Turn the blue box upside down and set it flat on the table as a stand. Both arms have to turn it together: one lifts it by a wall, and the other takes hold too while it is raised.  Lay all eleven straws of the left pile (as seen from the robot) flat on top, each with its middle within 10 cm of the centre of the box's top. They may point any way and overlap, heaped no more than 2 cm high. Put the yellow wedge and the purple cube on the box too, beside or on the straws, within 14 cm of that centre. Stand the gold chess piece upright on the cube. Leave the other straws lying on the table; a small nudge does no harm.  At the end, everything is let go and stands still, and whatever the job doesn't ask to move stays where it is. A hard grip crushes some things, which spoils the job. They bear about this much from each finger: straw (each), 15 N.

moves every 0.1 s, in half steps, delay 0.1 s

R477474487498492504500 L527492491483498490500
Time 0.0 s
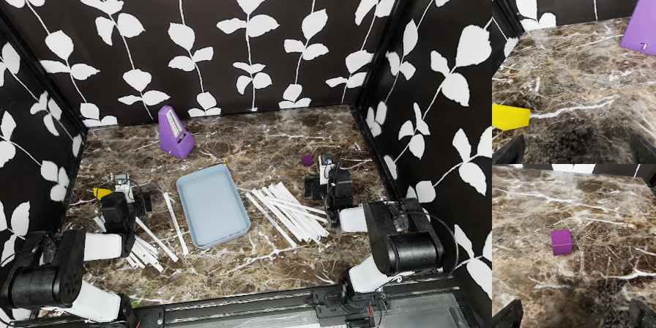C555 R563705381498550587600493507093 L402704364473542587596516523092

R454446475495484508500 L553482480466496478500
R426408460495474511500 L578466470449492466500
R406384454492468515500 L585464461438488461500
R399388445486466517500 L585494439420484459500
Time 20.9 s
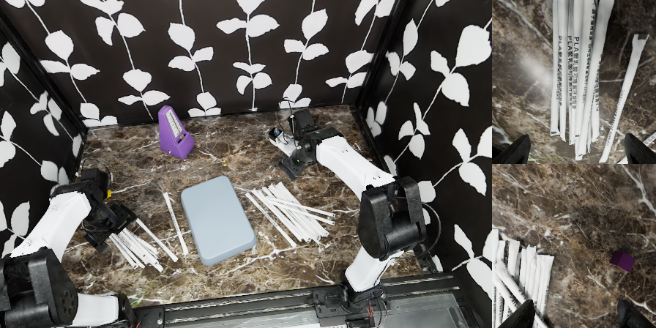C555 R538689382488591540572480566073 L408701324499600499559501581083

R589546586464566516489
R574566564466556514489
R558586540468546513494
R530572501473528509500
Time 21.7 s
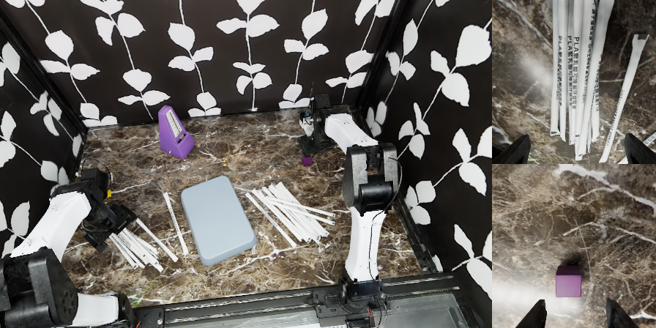C555 R558704405497596528596495527053 L408701324499600499559501581083

R500504482489500505500
R500504484490500503500
R500504486492500503500
R499506490492500501500
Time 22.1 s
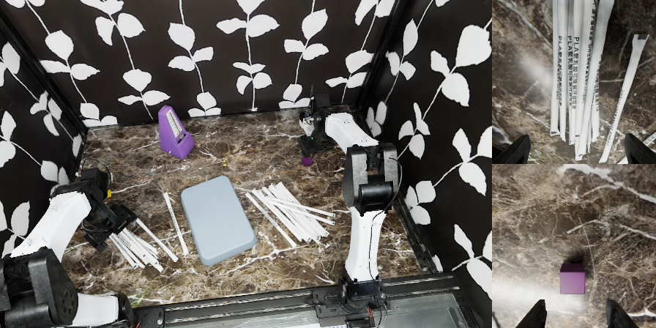C555 R557703404495596527596497527053 L408701324499600499559501581083

R501508492
R500508496
R502506498
R502504500
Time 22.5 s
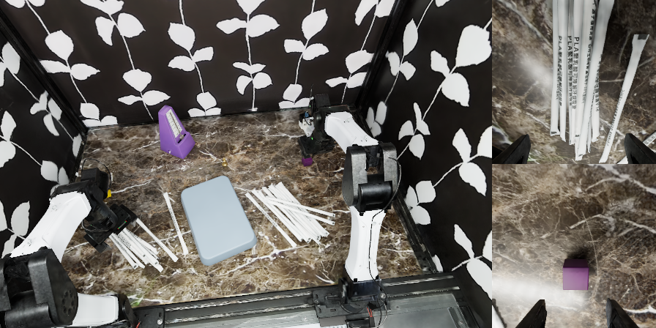C555 R557704403495597524596499528053 L408701324499600499559501581083

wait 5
L498532498500498500506
L497562494500494500506
L497590490500494500505
L497602488498494498500
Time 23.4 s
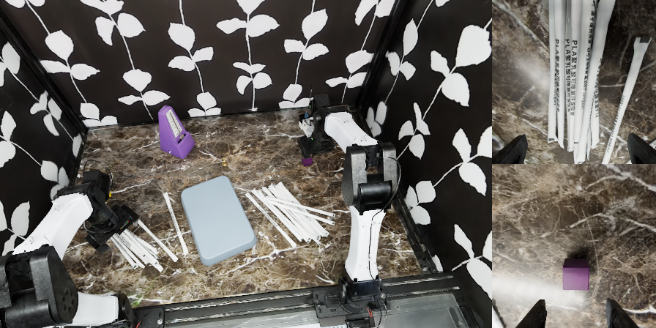C555 R557704402495597523596499528053 L408706324499600499559501581089

L496580500502494500500
L495560510506496501500
L495532510508496501500
L498518504506496501500
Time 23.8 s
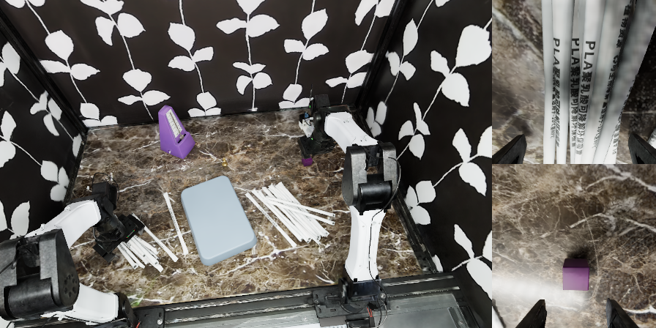C555 R557704402495597523596499528053 L408718323500600498558502582090

L498512496
L501510490
L502510486
L502510484
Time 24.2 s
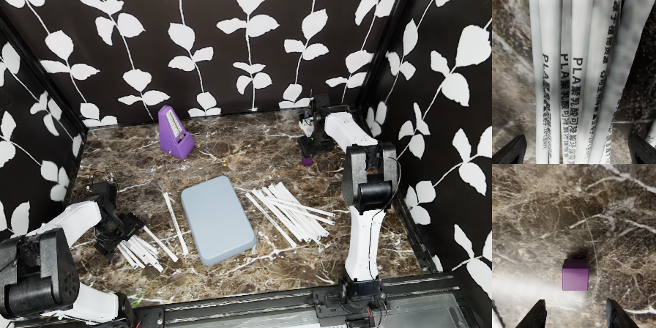C555 R557704403495597523596499527053 L407718325499600501557500582090

L502508486
L501506488
L501506488498498500460
L503506488496500498460
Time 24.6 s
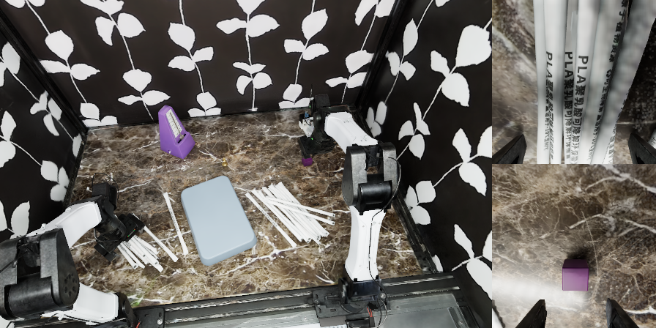C555 R557704403495597523596499527053 L407719324498600501556500583081

L505506492496500498465
L507506495498502498486
L507506495498502498493
L506506497
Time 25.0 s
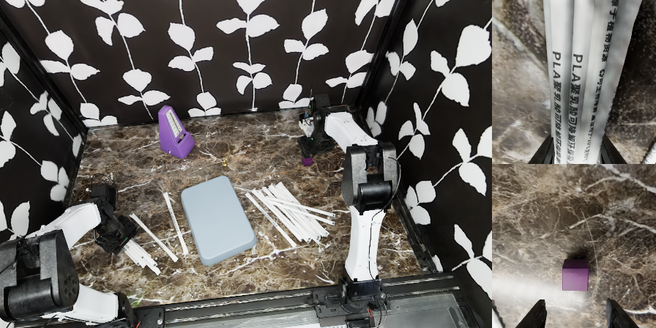C555 R557704403495597523596499527053 L406719323498600501556501583038

L504506496
L504506496
L504506496
L505506494
L504506496
L504506496
L504506496
L504506496
L504506496
L504506496
L504506496
L504506496
L504506496
L505506494
L504506496
L504506496496502498492
L504506496498502498492
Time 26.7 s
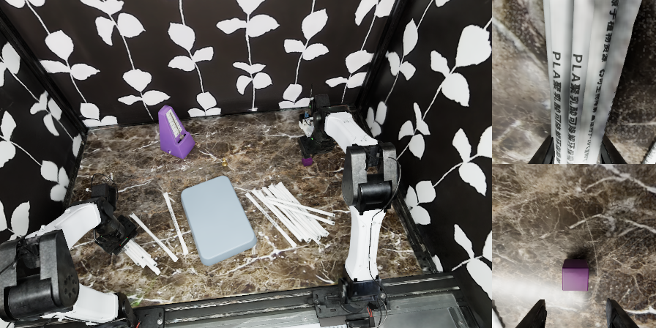C555 R557704403495597523596499527053 L406719323498600501556501583037

L504504496498502498495
L506504497
L504504496
L504504496
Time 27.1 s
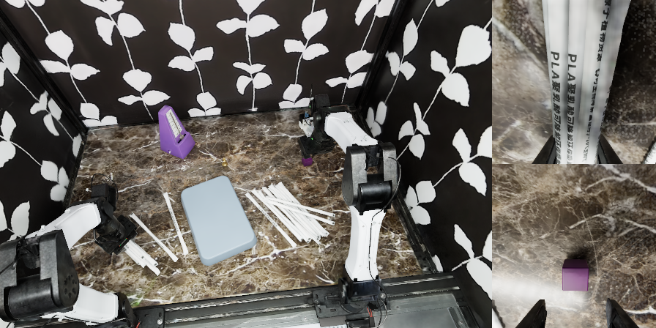C555 R557704403495597523596499527053 L406719323498600501556501583034

L504504496498502498507
L504504496
L504504496
L504504496
L504504496
L504504496
L504504496
L504504496
L504504496
L504504496
L504504496
L504504496
L504504496
L504470496
L504436496
L508384497
L509338507
L554354524504514500500
L604392521498524498500
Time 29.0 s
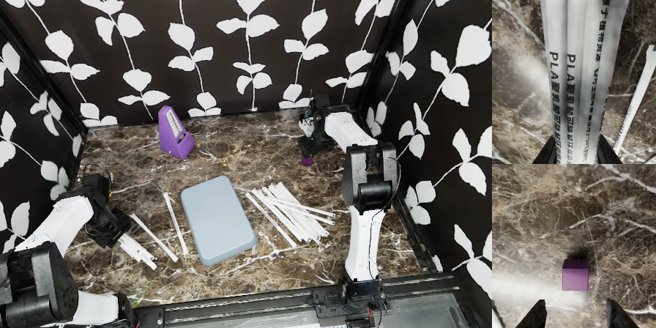C555 R557704403495597523596499527053 L407704325498600502556499583033

L645446518490534497500
L650472522490530499500
L649482536494528499500
L652482549500526500500
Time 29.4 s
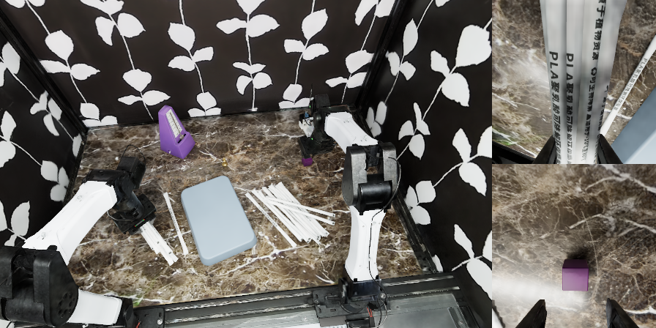C555 R557704403495597523596499527053 L429697330499600499573502568033

L651480555504526498500
L653478557504528498500
L651480555504528498500
L651482553502530498500
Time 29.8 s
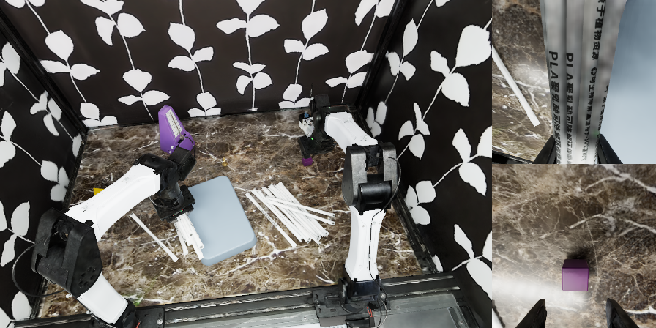C555 R557704403495597523596499527053 L454697338499600499585502553033

L617506537502524500500
L582528523500518500500
L537524508500508502500
L519504512
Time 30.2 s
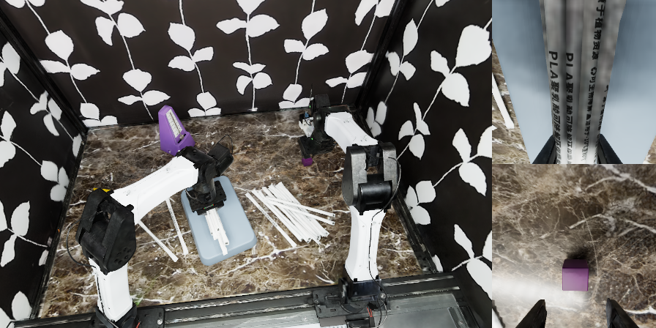C555 R557704403495597523596499527053 L472701343498600498591503541033

L515488514506502497500
L513482513506502497500
L513482511506502497500
L511482511506502497500
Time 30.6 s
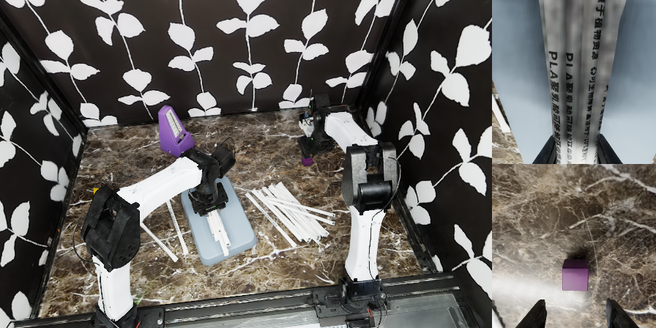C555 R557704403495597523596499527053 L472703343497600497591504541033

L509484511506500497500
L505488509
L504492504
L502494502
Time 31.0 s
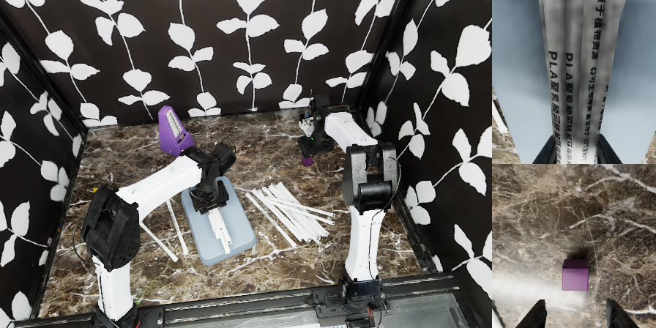C555 R557704403495597523596499527053 L473701345499600499591502541033

L502494502
L502494502
L502494502
hold
hold
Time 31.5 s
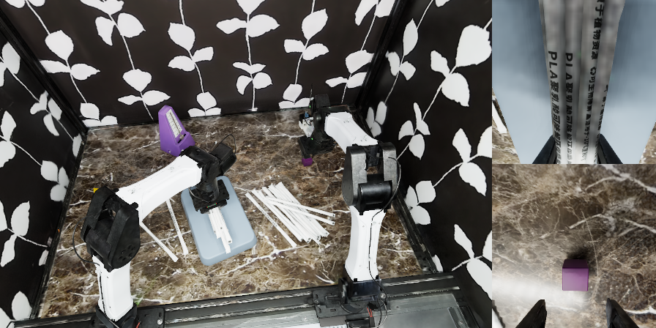C555 R557704403495597523596499527053 L473701345499600499591501541033

hold
L500510500
L500524500
L500536500
L496548496
L495540493
L497530494
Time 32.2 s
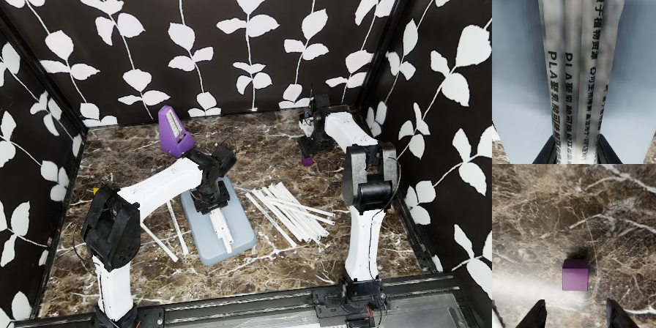C555 R557704403495597523596499527053 L474704346500600501591500541033

L497522494
L495520493496502504500
L493520491494502503500
L493520489494502503500
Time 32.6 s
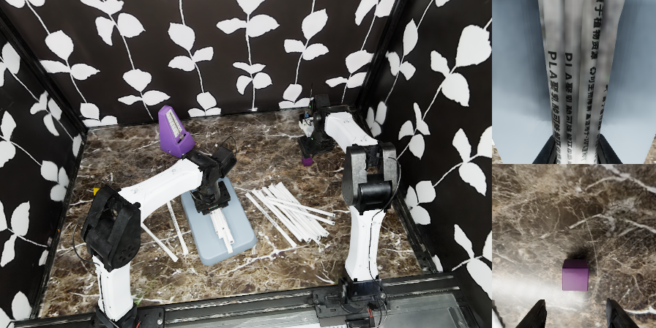C555 R557704403495597523596499527053 L474705346501600502591499541033

L493520489494502503514
L495518491494500503513
L496512496496500502508
L498510498
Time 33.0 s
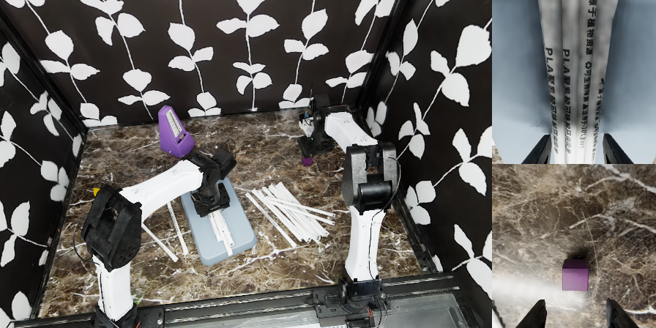C555 R557704403495597523596499527053 L474706345499600501591500541046

L498506498
hold
L500468500
L498436500
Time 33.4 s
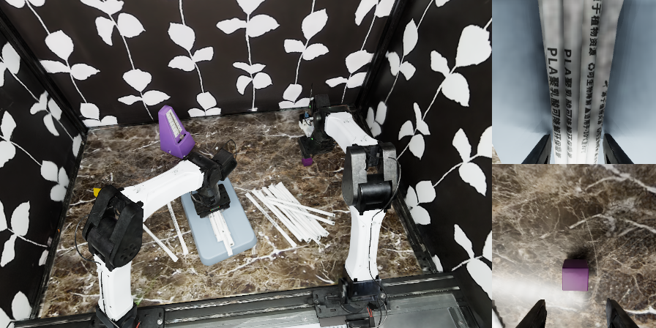C555 R557704403495597523596499527053 L474707345499600500591501541046

L461412488500490500500
L424402476500480500500
L374422456498468500495
L345442447500460500495
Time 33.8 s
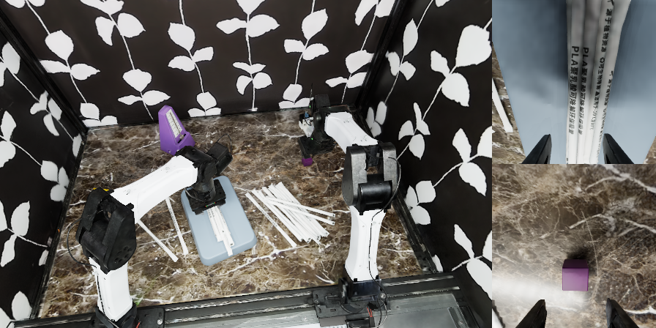C555 R557704403495597523596499527053 L468699344498600500589502545045

L337464442500456500494
L345478445500458498500
L354488452502460498495
L360496457504462496500
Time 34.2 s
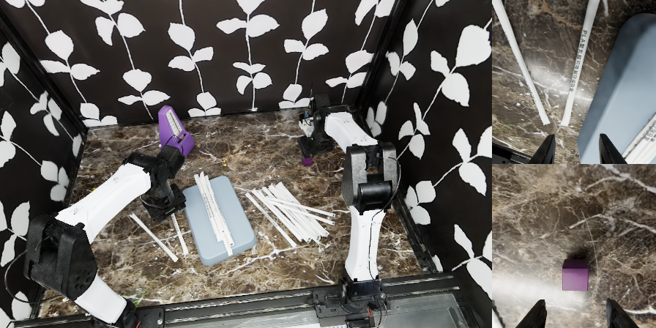C555 R557704403495597523596499527053 L442695335498600497576504565038

L406524472506476497500
L449550486508488497500
L488540503508500497500
L498516514510502497500
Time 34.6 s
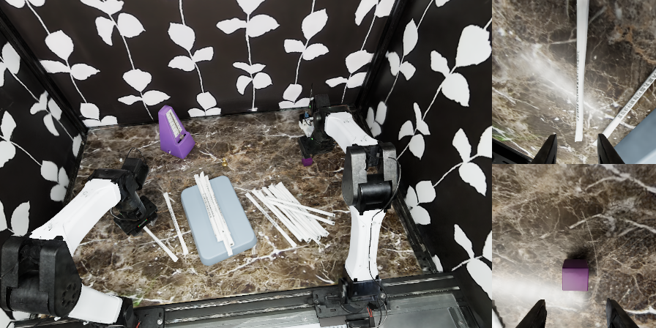C555 R557704403495597523596499527053 L426701328498600494564506576036

L502494522512502497500
L502492516510500497500
L501490510506500497500
L501490506506498499500
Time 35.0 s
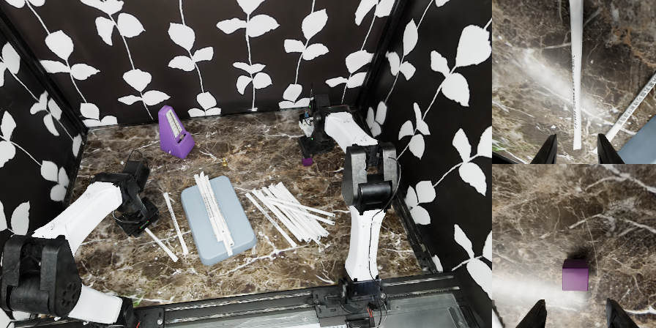C555 R557704403495597523596499527053 L426703329498600497566503575036

L500490504
L502492504
L502492504
L500492502
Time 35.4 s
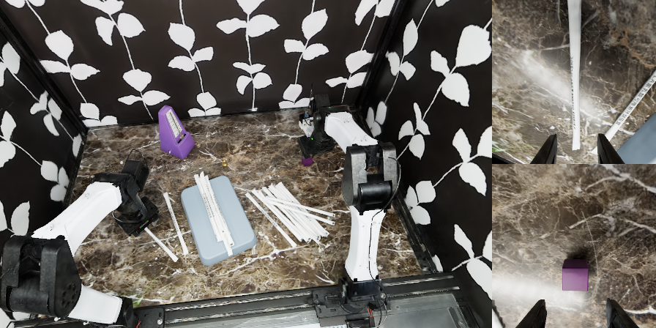C555 R557704403495597523596499527053 L426702330499600498566502576036

L500496502
hold
hold
hold
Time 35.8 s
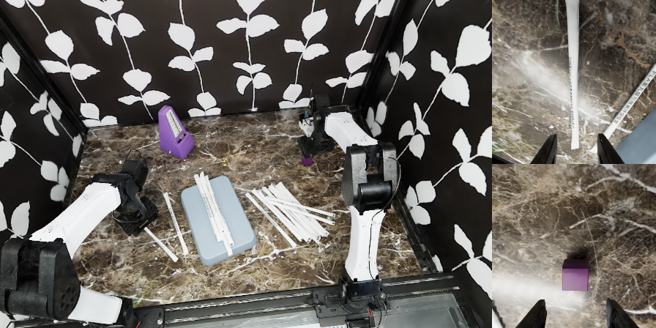C555 R557704403495597523596499527053 L426702330499600500565501576036

L498530498
L495560493500496500500
L493586491498494500505
L495596493498494500505
L499580506
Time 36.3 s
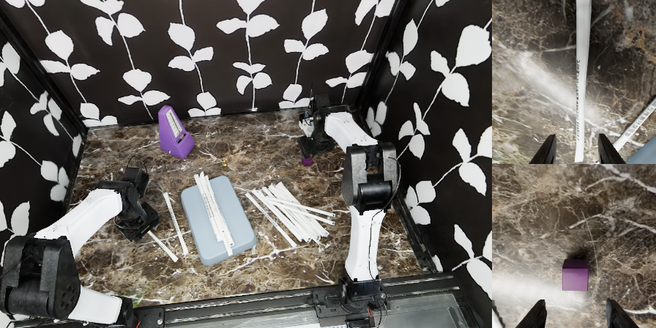C555 R557704403495597523596499527053 L425709328499600499564502577038

L501564510
L501536512
L501522508
L500516500
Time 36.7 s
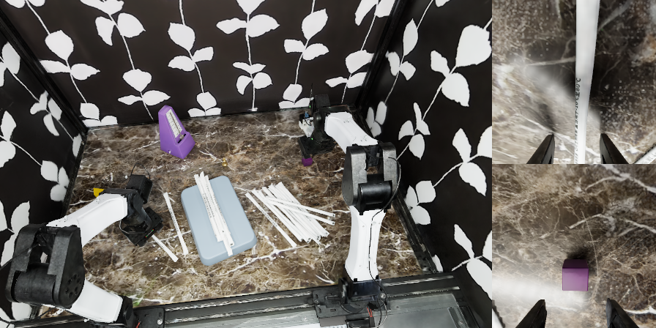C555 R557704403495597523596499527053 L425717329499600501563500577040

L499516494
L499516490
L499516488494500501500
L499514488494500499500
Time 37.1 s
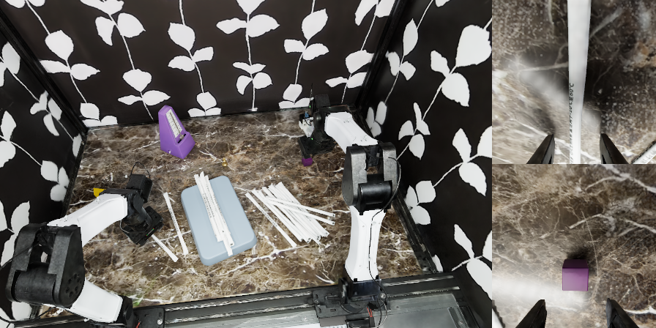C555 R557704403495597523596499527053 L425718330499600502563499578040

L499508492
L500504498498500500471
L500502500500500500471
L500502500500502500484
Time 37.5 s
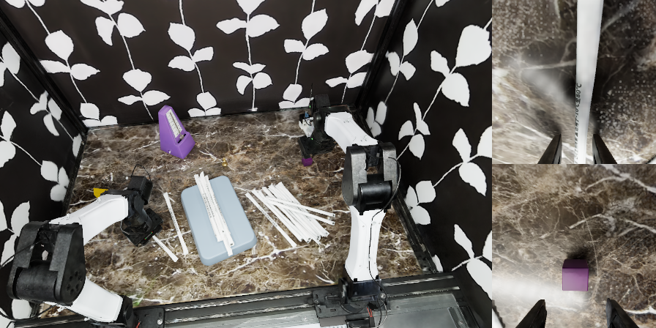C555 R557704403495597523596499527053 L425719329499600500563501578020

hold
hold
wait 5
L500502498500500500495
L500502498498500500495
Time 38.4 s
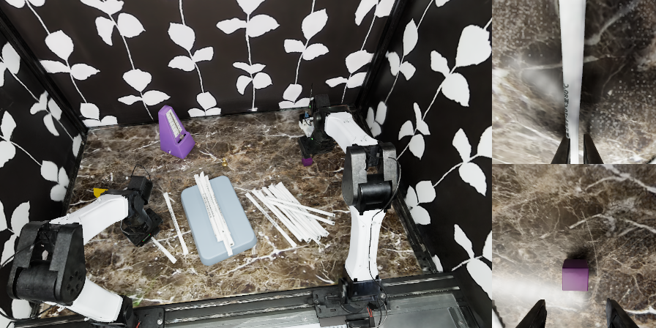C555 R557704403495597523596499527053 L425719329499600500563501578010

hold
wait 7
L500468500
L500436500
L504386500
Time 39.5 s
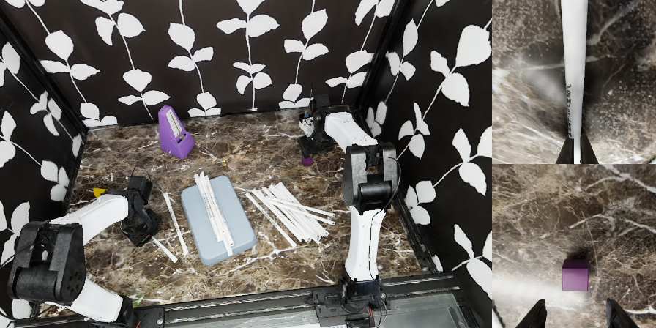C555 R557704403495597523596499527053 L425718328499600499563501577006

L506340505502502500500
L551352514504516500500
L594388508498530502500
L632442504492542503500
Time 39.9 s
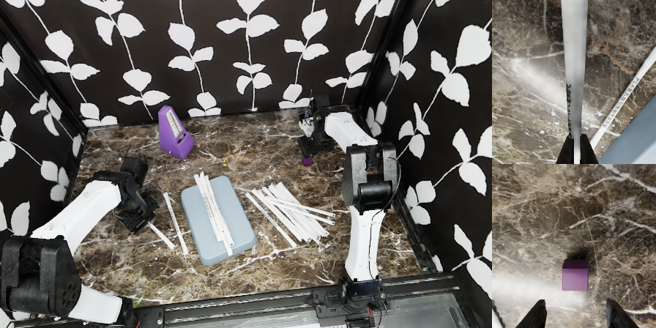C555 R557704403495597523596499527053 L429699334500600504567497574006

L640474511489544505500
L638486523494542503500
L639486533498542502500
L607502530500532502500
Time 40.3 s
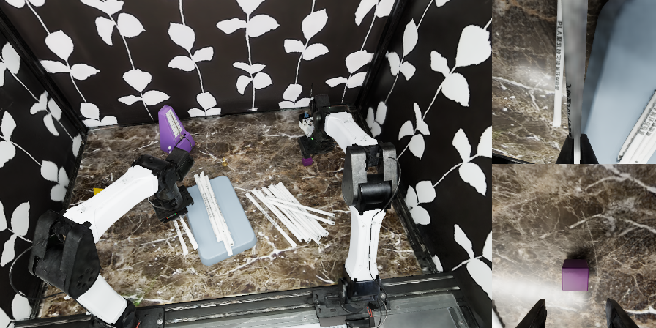C555 R557704403495597523596499527053 L453697338500600499585501552006

L574524520502522502500
L531520507500510502500
L511502509
L505488507
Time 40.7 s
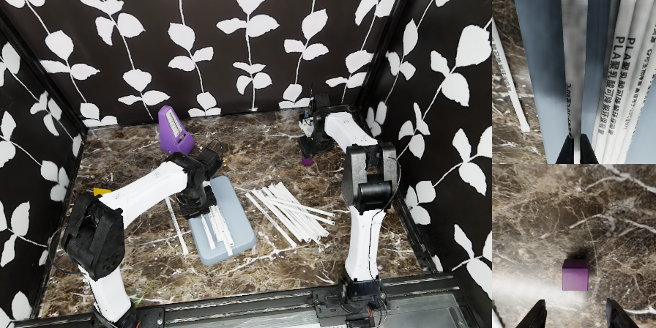C555 R557704403495597523596499527053 L465702340498600498591502541006

L504484504
L504484504
L502484504
L502486504
L501486506
L500486504
L498488502
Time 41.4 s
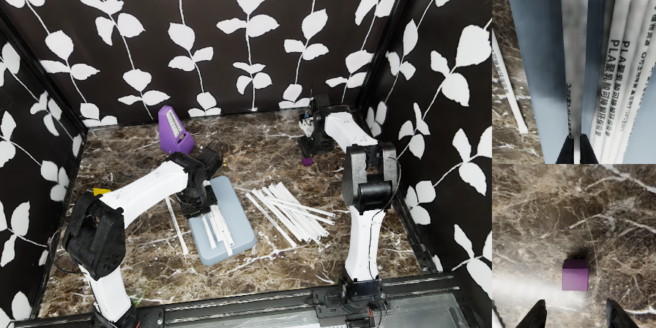C555 R557704403495597523596499527053 L465702341499600499591501541006

L496492500
L496494500
L498494500
L500494500
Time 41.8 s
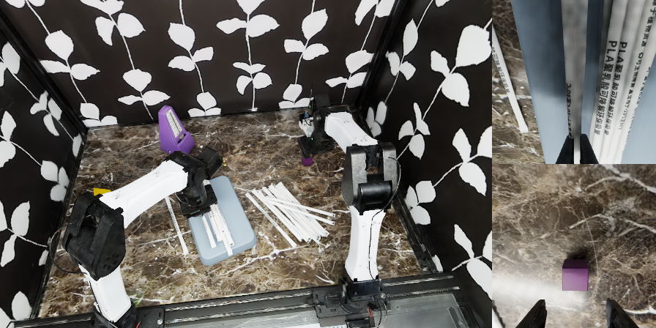C555 R557704403495597523596499527053 L465701341499600498591502541006

L500494500
L500496502
hold
hold
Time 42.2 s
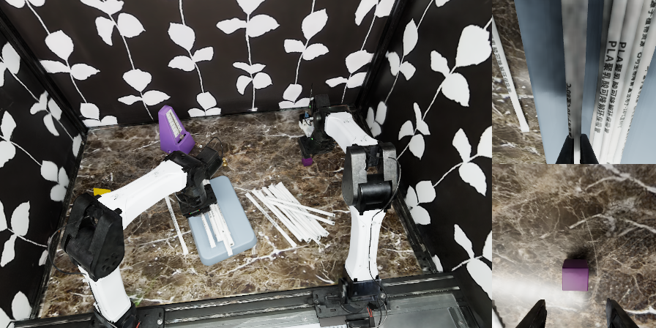C555 R557704403495597523596499527053 L465701341499600499591502541006

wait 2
L500514500
L498526500
L498538500
L496548498
L496540498
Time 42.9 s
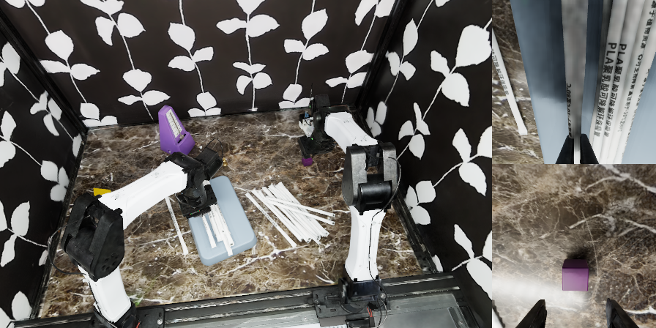C555 R557704403495597523596499527053 L465702341499600500591501541006

L498530500
L500524500
L498522498
L496522496
